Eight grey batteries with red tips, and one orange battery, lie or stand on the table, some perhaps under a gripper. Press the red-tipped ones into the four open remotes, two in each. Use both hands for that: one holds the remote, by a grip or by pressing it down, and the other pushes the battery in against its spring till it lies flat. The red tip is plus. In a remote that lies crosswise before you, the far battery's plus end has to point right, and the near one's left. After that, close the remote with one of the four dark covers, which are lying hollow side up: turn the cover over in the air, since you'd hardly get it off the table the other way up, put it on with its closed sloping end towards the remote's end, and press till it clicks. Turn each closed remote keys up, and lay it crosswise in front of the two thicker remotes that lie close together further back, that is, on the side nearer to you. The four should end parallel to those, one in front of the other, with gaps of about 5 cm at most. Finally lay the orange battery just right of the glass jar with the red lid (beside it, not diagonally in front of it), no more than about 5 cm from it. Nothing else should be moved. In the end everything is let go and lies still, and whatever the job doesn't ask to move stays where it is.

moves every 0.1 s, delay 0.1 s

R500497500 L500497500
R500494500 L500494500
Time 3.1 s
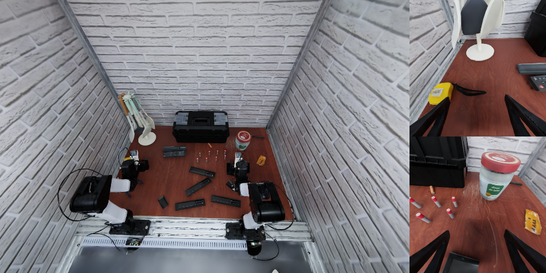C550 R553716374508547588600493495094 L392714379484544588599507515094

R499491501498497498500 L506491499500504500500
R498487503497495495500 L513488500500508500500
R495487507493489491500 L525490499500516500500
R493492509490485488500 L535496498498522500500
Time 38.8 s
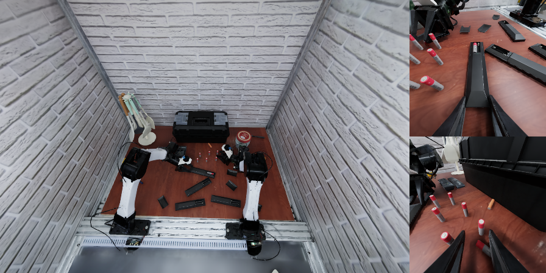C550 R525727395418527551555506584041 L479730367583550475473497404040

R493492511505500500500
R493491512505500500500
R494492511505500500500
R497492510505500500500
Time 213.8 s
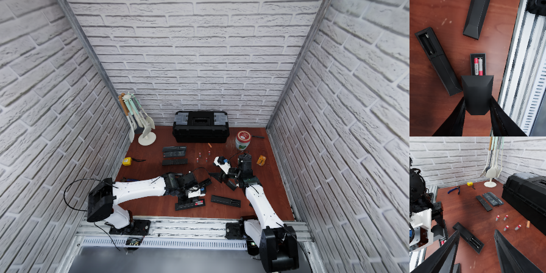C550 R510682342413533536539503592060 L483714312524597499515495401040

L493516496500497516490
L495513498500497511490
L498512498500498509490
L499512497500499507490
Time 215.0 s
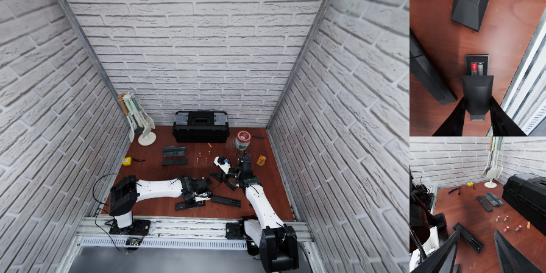C550 R510681342412532536539502592060 L487724312507600499519498402040

L498503498
L498503498
L498503498
L498503498
L499502498
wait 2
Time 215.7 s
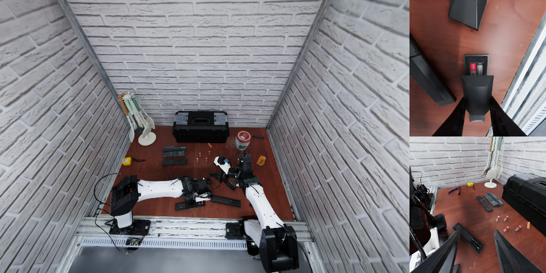C550 R510681342412532536539502592060 L487725311506600499519498402040

hold
L498500500
L498500500
hold
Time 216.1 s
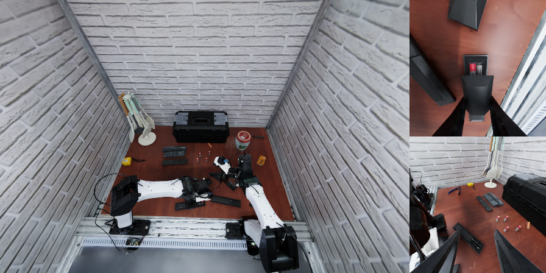C550 R510681342412532536539502592060 L486724311506600499519498402040

hold
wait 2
L505503502
L510506503
L514508504500500501490
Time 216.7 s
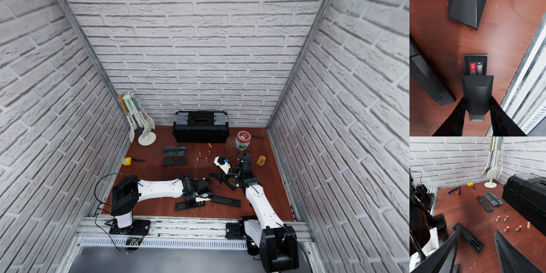C550 R510682342412532536539502592060 L487725311505600499519498402040

L516508504
L511506502
L505504500
L500503499
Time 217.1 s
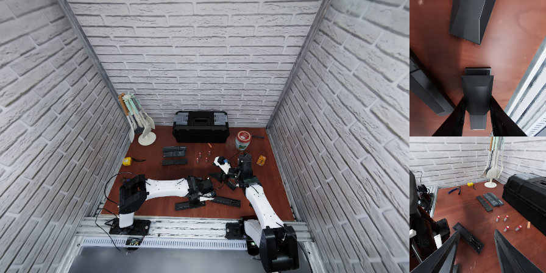C550 R510682342412532536539503592060 L491727313504600499519498402040

hold
L500502500
hold
L500504500
L500507499
L500507499
L499506499
L498507499
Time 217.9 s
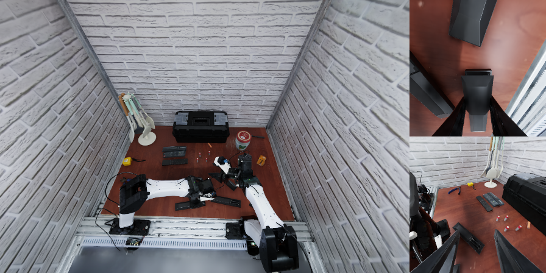C550 R510682342412532536539503592060 L492728313505600499519498402040

L498508499
L498509499
L498508499
L498507499
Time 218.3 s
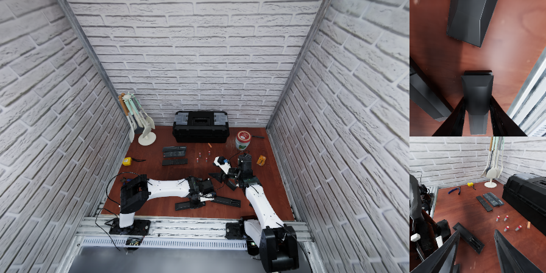C550 R510682342412532536539503592060 L492729313505600499519498402040

L498506499
L498505499
L497505499
L497504499499500501517
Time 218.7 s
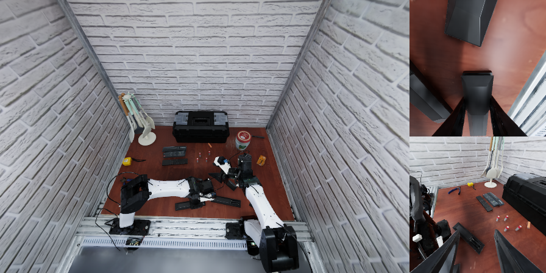C550 R510682342412532536539503592060 L492730313505600499519498402040

L497504498499500501517
L497504499499500501513
L498502499
hold
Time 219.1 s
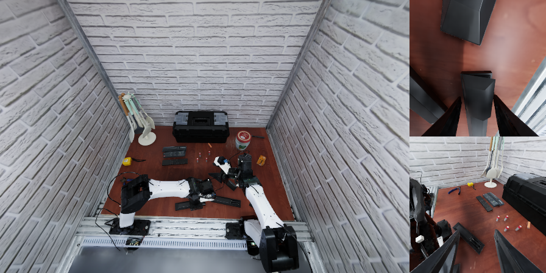C550 R510682342412532536539503592060 L491731312504600498519498402055

hold
L500497501
L500495501
L500487501
L500478501
R499502498500499497460 L499463503501500498500
R498505496499498495460 L499449505502500495500
R497506495499498494467 L499446506502500494500
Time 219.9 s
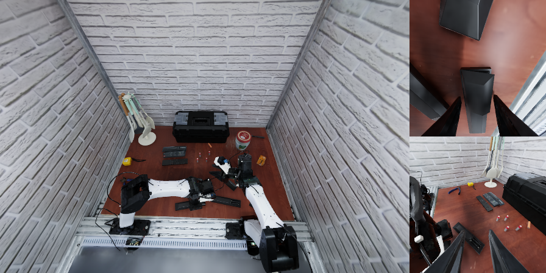C550 R510682342412533535538503592031 L490729312502600498519497402056

R494509492500496488487 L492447511503500488500
R492512490500494483494 L484452517504499483500
R494510492501495484500 L482465515503499485500
R495515490500495481500 L483468516504500481500
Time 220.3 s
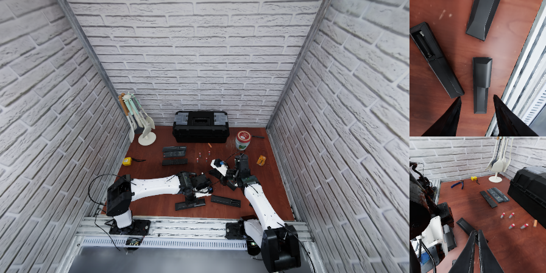C550 R508685338414541530534502594006 L486715315512599501521499402056

R494521487499494478500 L486471518505501477500
R492522484499492475500 L481470521506501473500
R493524484499492474500 L482464526508500470500
R495525483499492473500 L488461526509502468500
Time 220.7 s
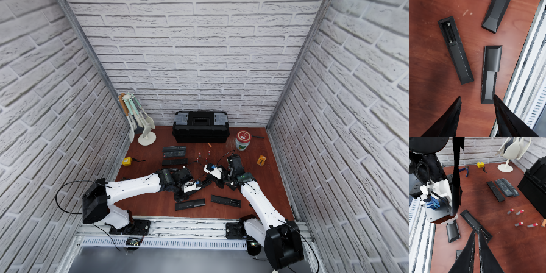C550 R504690333421557522525498597006 L475709321528596506526498403056

R496525484499493472500 L490461525510503468500
R496524484499493472500 L489462524510504468500
R497523485500493472500 L488461524511504468500
R498523486500493472500 L488459523511505467500
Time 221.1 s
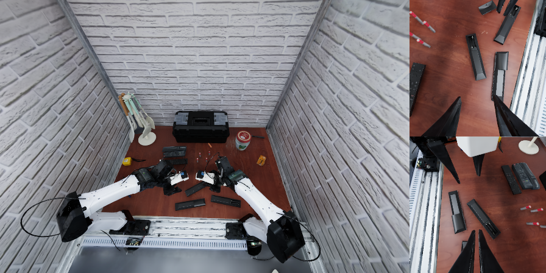C550 R500698326435575512514496599006 L466702329552584515531497405056

R499522486500493472500 L488458522512506467500
R498521487500493472500 L488457521513506467500
R498521487500493473500 L488456520514507467500
R498520487500494473500 L487454519514507467500
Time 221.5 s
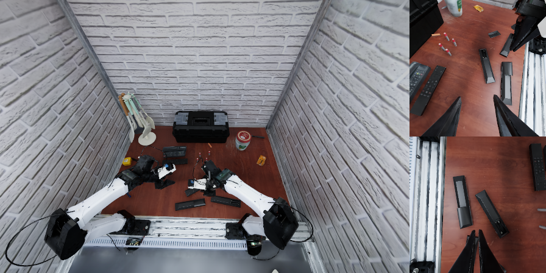C550 R496706320459591503499496600006 L456694339573564524536494407056

R499519487500494474500 L487453518515507469500
R502512492501497480500 L495460509514508476500
R503512492501497480500 L499464504514509480500
R503512491500497480500 L500469502513508484500
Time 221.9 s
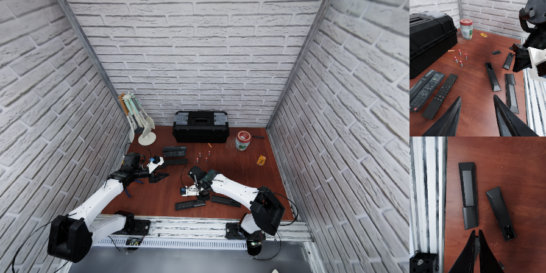C550 R493712316476597500492497600006 L450687344584546529537491408056

R501510492500496483500 L500473501511507487500
R503512494500497486500 L501478501509505491500
R506510498501499490500 L503482498508505494500
R504510498501499491500 L503486498506504496500
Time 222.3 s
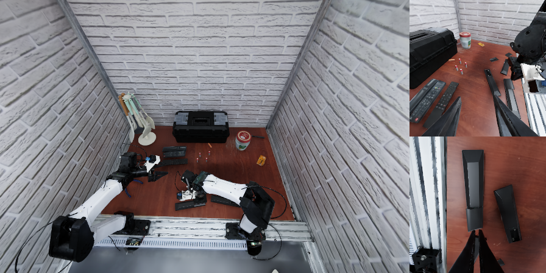C550 R492716313489599499487500599006 L449683345589536529533493406056

R502508499501499493500 L502488498505503497500
R502508500501499495500 L502489498505503497500
R502507501501499496500 L501490499505502497500
R502505501501500497500 L501491499504502498500
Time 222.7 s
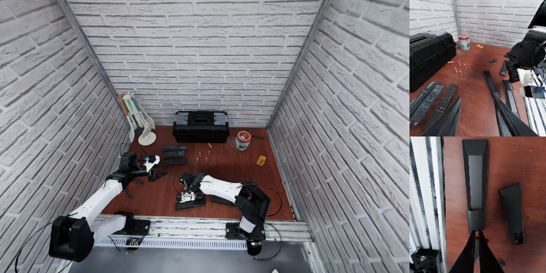C550 R492719312493600499487500599006 L450682345590534527531494405056

R503508500501500496500 L500494500503501499500
R504510500501499496500 L500498500
R505510499500499496500
R506508499500499496500
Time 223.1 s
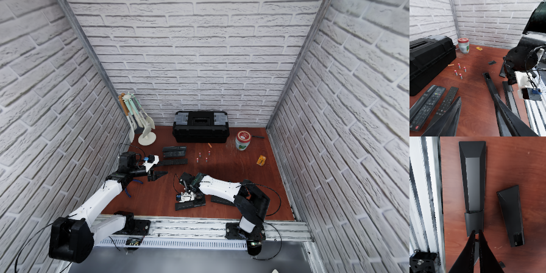C550 R492720313493600499487500599006 L450680345591531527530496405056

R505505499500499497500
R505504499500499497500
R506504499500499496500
R506503499500499496500
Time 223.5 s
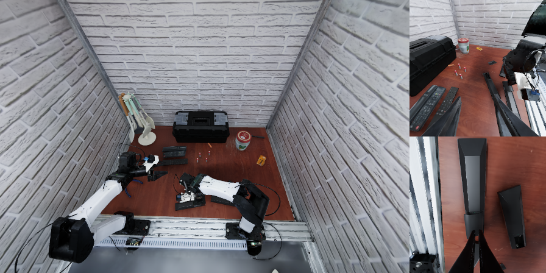C550 R492721313493600500487499599006 L450680345591531527530496405056

R505503499500499496500
R505502498500499497500
R504501498
R502500498
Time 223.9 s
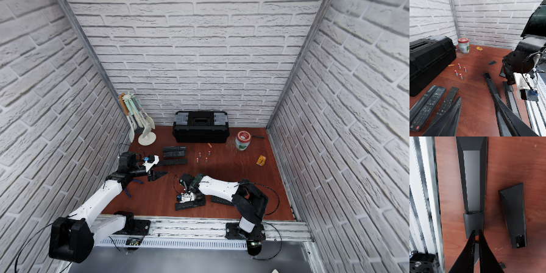C550 R493722313495600500487499599006 L450680345591531527530497405056

R502500498
hold
hold
hold
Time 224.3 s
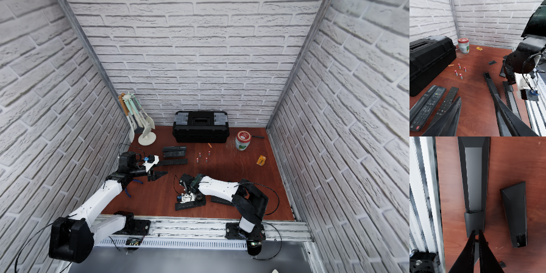C550 R493722313496600500487500599006 L450680345591531527530497405056

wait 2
R498505499
R497510497
R497513498
R495513501
R494511503
R494508504
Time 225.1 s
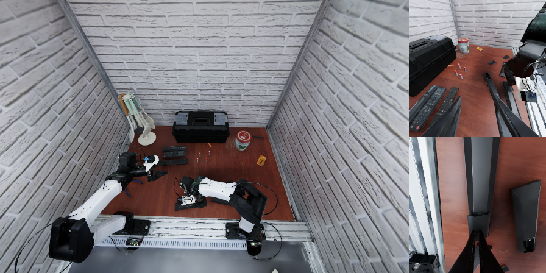C550 R494725311498600499485501599006 L450680345591531527530497405056

R494508504
R495508503
R504513498498501498500
R512518494496501493500
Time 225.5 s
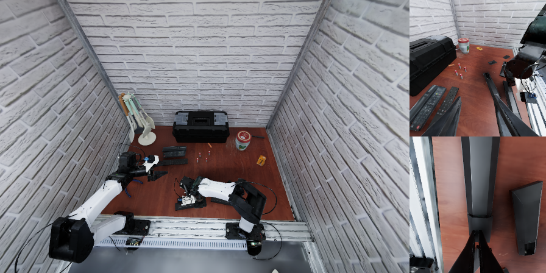C550 R494727311498600499485500599006 L450680345591532527530497405056

R521524489494501489500
R529529485492501486500
R527527485493501487500
R527526486493501487500
